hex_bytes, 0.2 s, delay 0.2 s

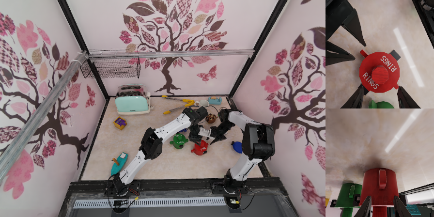R 305 804 397, -45 86 -23, 46 0 -89, 34. L 221 755 378, 41 89 -21, -39 -3 -92, 47. Camera 879, -1 76 65, 100 1 0

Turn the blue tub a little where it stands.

800800800800800800A398018007FB8008008007EA
